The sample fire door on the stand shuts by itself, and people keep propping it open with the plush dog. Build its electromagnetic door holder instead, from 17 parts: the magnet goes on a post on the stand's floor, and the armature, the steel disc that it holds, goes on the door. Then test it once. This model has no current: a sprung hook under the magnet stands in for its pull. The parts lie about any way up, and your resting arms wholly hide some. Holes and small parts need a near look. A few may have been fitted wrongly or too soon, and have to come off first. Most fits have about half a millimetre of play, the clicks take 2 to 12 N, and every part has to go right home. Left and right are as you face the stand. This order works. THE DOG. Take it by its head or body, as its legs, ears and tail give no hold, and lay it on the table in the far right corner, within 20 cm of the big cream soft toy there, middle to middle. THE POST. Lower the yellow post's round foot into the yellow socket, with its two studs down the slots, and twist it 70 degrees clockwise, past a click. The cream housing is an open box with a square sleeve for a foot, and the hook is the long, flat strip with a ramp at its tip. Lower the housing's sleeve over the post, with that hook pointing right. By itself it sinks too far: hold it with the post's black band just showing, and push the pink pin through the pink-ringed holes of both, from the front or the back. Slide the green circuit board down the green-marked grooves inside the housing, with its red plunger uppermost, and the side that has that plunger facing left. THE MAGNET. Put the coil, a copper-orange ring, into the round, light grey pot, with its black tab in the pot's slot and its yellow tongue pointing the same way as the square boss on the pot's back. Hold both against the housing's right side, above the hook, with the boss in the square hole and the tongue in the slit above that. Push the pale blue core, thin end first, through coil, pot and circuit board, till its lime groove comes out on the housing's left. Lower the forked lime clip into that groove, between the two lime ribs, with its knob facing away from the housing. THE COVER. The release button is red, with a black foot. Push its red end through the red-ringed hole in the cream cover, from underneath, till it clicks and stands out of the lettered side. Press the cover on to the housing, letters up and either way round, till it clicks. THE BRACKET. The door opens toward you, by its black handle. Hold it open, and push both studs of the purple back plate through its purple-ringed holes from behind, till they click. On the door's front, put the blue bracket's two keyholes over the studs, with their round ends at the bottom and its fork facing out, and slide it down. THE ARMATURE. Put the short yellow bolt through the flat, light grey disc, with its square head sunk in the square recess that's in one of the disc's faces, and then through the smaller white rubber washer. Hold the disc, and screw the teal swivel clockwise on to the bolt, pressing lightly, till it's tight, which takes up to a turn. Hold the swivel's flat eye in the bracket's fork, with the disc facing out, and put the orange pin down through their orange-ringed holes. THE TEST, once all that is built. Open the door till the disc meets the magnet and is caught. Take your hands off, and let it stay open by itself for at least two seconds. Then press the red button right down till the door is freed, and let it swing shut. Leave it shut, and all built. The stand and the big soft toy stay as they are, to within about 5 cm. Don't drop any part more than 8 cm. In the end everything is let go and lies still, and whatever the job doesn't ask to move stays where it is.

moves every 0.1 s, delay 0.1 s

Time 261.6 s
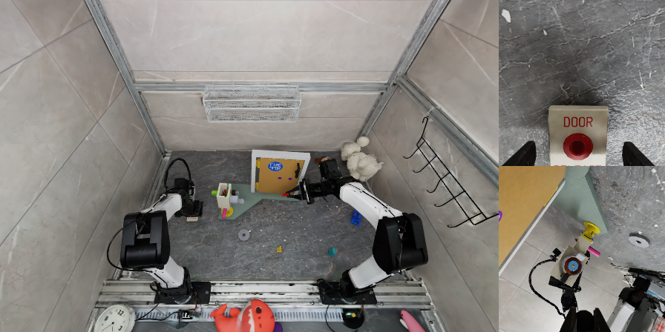C550 R540680364415551513518552417015 L433719363501597526600498501069

L500510500
L500508499
L500506499
L500503500
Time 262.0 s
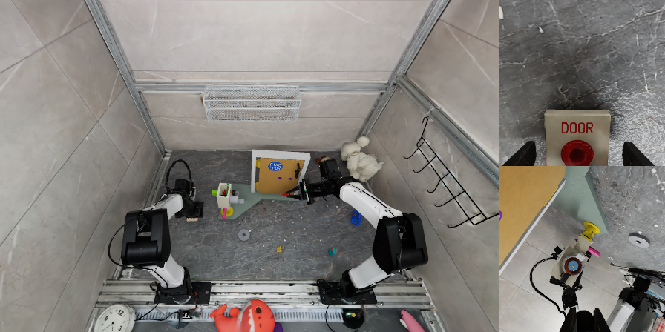C550 R540680364415551513518552417015 L433721363501597526600498501069

L499503500
L500503499
L500503499
L500503499
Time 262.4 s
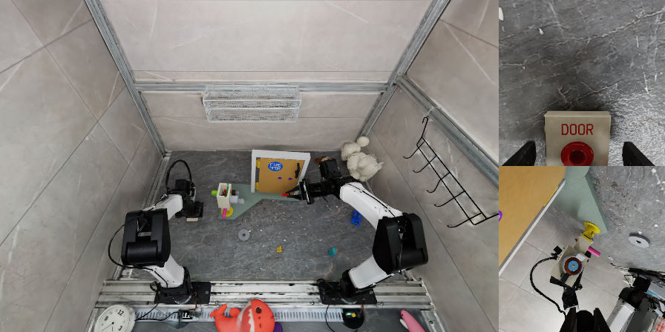C550 R540680364415551513518552417015 L433721364501596526600498501069

hold
hold
L499500500499500500460
L499501499499500500460
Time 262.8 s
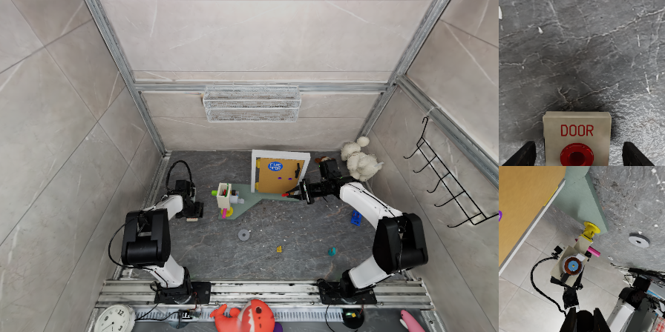C550 R540680364415551513518552417015 L433722364501596527600499501061

L500500499499500500460
L500500499499500500460
L500500500499500500460
L500500500499500500460
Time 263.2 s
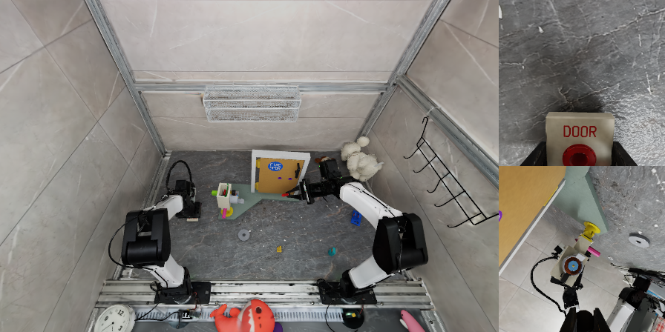C550 R540680364415551513518552417015 L433722363501596527600499501049

hold
hold
hold
hold
hold
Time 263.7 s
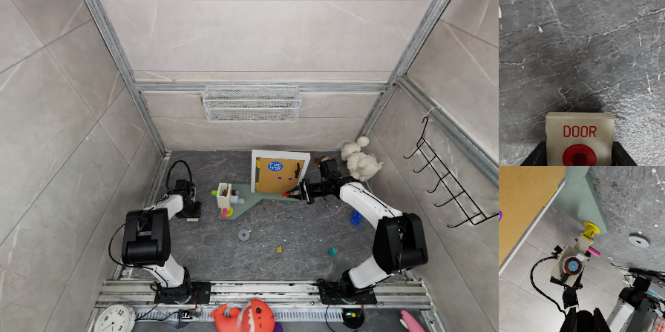C550 R540680364415551513518552417015 L433722363501597526600499501049

hold
R496508496498497502490 L500489498
R492515491497494505490 L501478497499500499490
R489527485493492506490 L503474487498499498490
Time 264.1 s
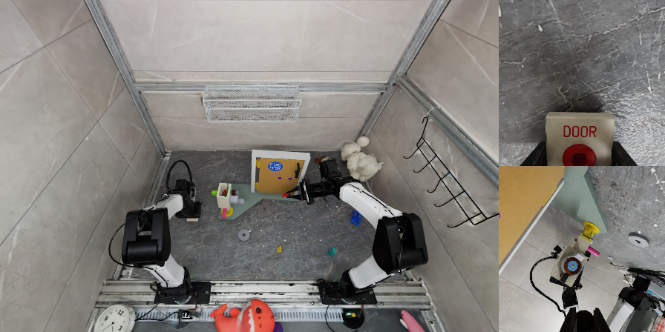C550 R540681364415551512519551416015 L433722363501597524600499501049

R487533481491491507490 L506471481500499496490
R489524486493492506490 L506476480501498496490
R490518485492493506490 L512479472502497494490
R491514483491493505490 L518485463501496491490
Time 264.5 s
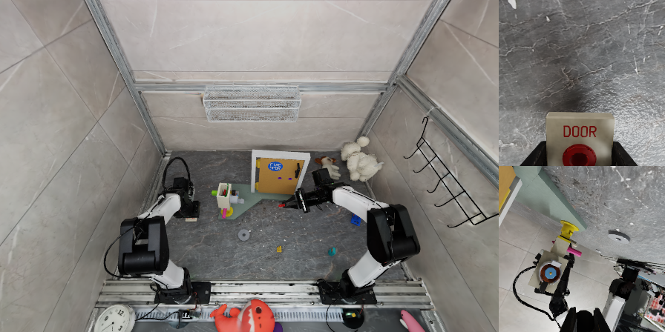C550 R537691358412548500523541412015 L433715359501597524600498503049

R491515480488494505490 L521486459502496490490
R490511478485494505490 L525483461503495489490
R491506478483495504490 L528483463504495489490
R491500479482496504490 L529485462503494488490
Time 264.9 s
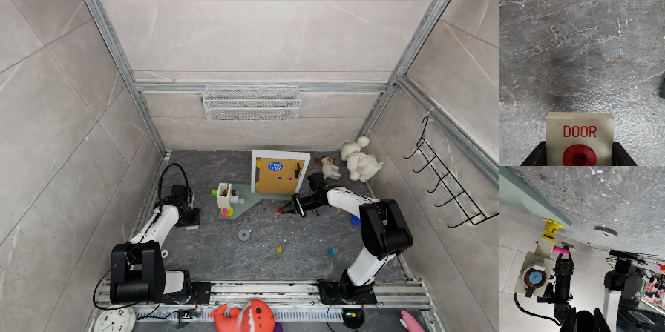C550 R534696353411544490527532409015 L438710348506596526599492507049

R491494481484497503490 L532485463503492487490
R490489484487497503490 L533484465503491487490
R490487488489497503490 L532485470503491488490
R491486491492498502490 L533484475505490489490
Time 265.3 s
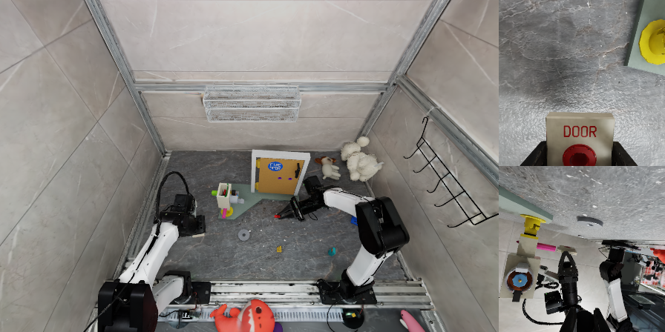C550 R531697347411541480530521407015 L448705338513594532598482511049

R492486494494499501490 L535483479506488489490
R494488495495500501490 L528486485506488491490
R496489498497500501490 L526485492506488491490
R498489500 L527484498506488490490
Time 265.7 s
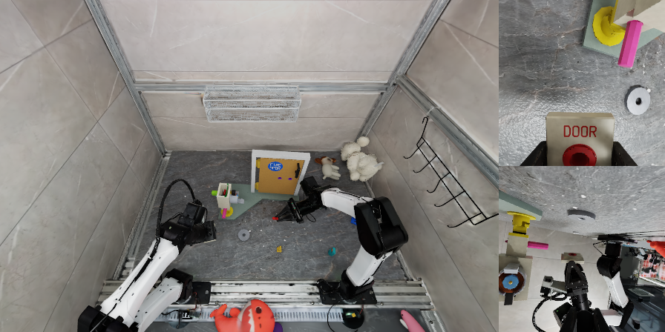C550 R529696344411540477532516406015 L460699331521590538595472513049

R499489501 L533481501507489489490
R499489501 L528479504508491489490
R499489501 L531474511510490488490
R499489501 L535471515511490487490
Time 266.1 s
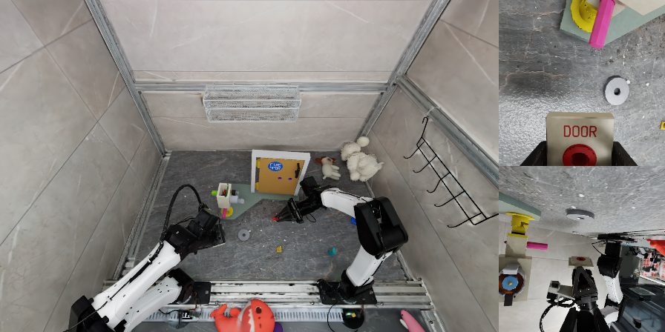C550 R529696344411540476532515406015 L469697327524589539593467517049

R499491501 L543469515512492486490
R500493500 L535472515510493487490
R500496500 L534473517510492486490
L537471518510493486490
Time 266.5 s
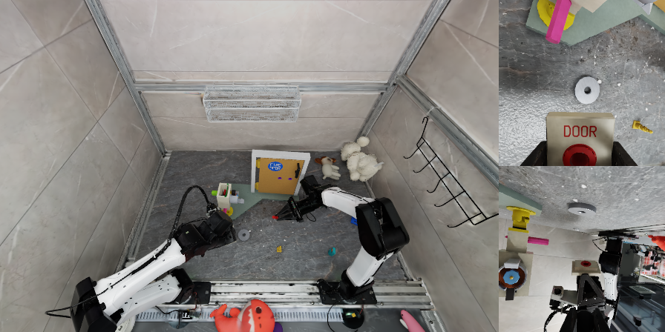C550 R528693344411539476531515406015 L480693328529585543590460519049

L545469519511494485490
L538471517510495487490
L537470519510495487490
L539469520510496486490
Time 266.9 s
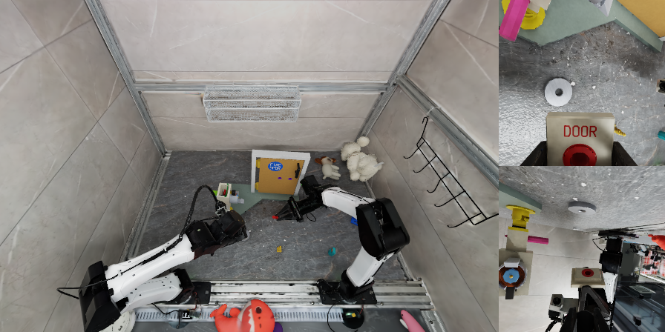C550 R528693344411539476531515406015 L491690330533582547586453519049

L546468521510497486490
L539471518509498487490
L538472518508499488490
L536474517508500489490
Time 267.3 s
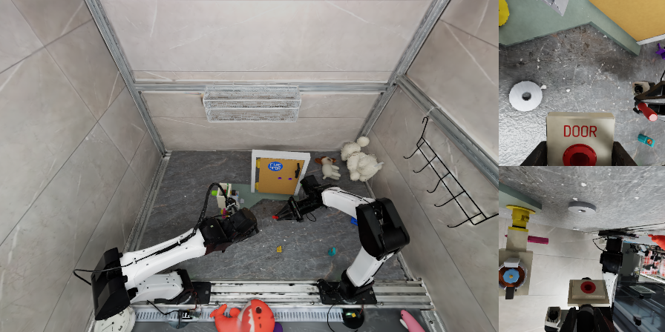C550 R528693344411539476531515406015 L501687333537578550583448519049

L537476516508501491490
L534478514507502491490
L526478512507501491490
L522478512506500491490
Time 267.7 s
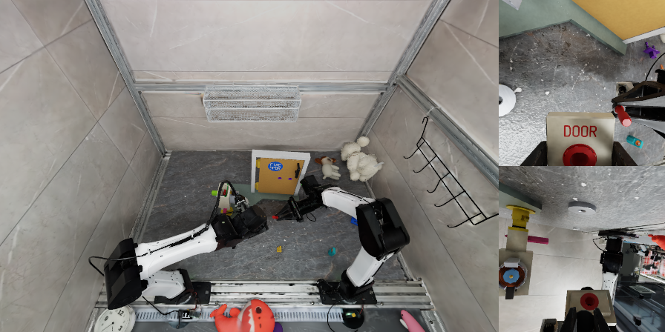C550 R528693344411539476531515406015 L510686336540576551582446517049

L520479511506500492490
L520480511505500492490
L518481510505500493490
L517482510505500493490
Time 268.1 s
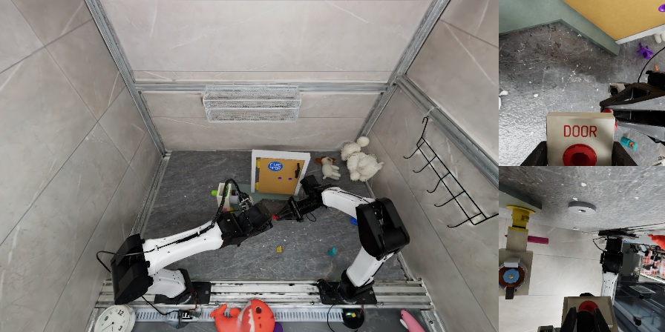C550 R528693344411539476531515406015 L514685338541575551582444516049

L517482509505500492490
L517482509505500492490
L515481508505500492490
L513480508505500493490
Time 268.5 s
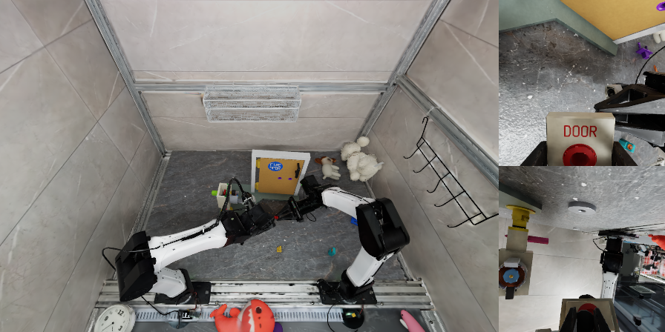C550 R528693344411539476531515406015 L517686339541575551581444516049

L510480507505500493490
L509481506505500493490
L508482505504500493490
L508483505504500493490
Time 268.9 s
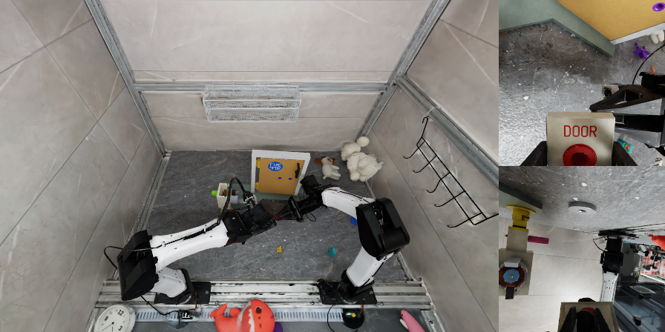C550 R528693344411539476531515406015 L518685339542575551581443516049

L507484505504500494490
L505486504503500495490
L503489502502500497490
L501493501
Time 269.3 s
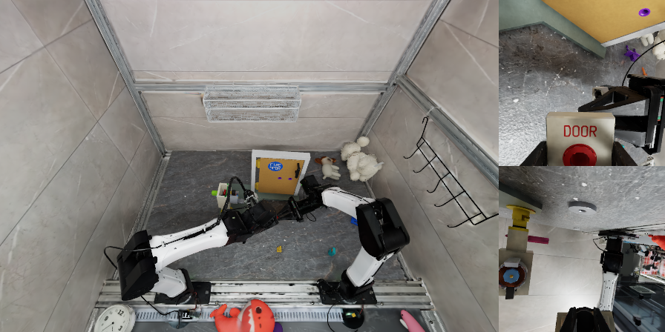C550 R528693344411539476531515406015 L520682341545572553579440515049

L499496500
L498498500
hold
hold
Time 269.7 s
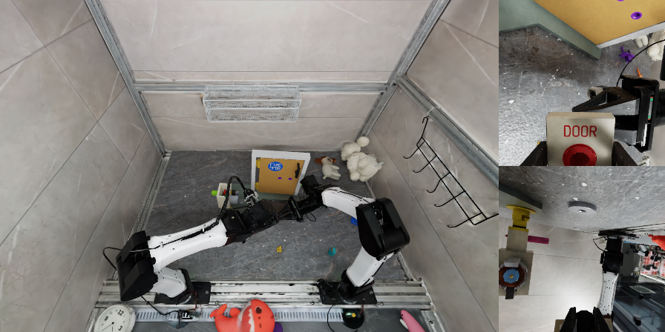C550 R528693344411539476531515406015 L520681341546570554577438514049

L499502499
L499502499
L499502499
L499502500
L499502500
L499502500
hold
L499502499
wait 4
R499499500
R499498499
R498495498500501500490
R497493497
R497493496
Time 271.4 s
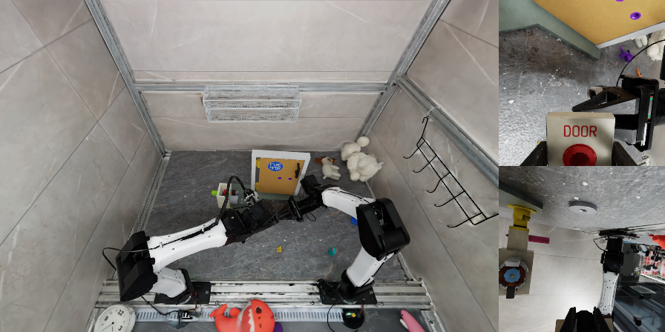C550 R528692345411538477531516406015 L520680341546570554578438514049

R497496494498501500490
R498500494
R499502495
R499504494
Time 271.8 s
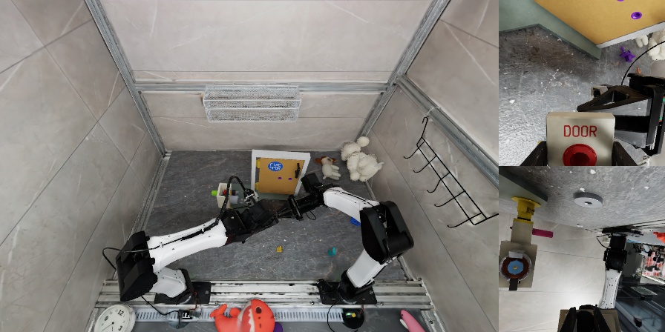C550 R528689345410538479529517406015 L520681341546571554578439514049

R500505493
R500505493
R500505493
R500504494
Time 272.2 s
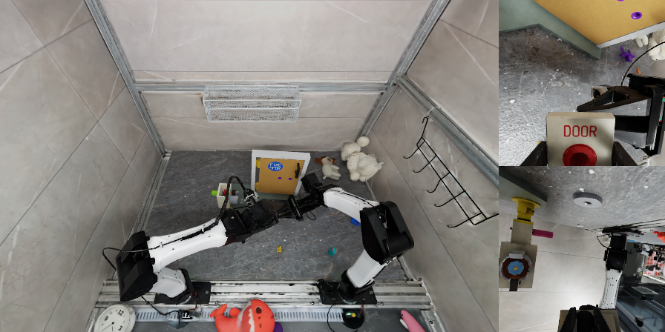C550 R528690344410538479529516406015 L520681341546571554578439514049

R500502497
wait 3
R499500499
hold
R499501499
